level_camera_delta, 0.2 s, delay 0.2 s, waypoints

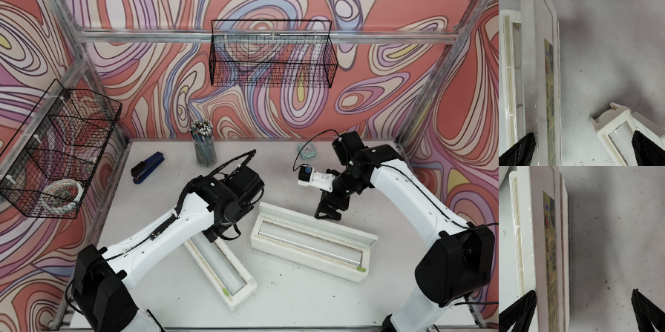R 205 704 448, -34 93 13, 33 -1 94, 94. L -69 696 395, -10 91 41, 76 -19 62, 93. Camera 880, 0 77 64, 100 0 0

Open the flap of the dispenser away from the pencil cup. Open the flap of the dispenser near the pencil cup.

R500500500499500500500 L505499502500500496501
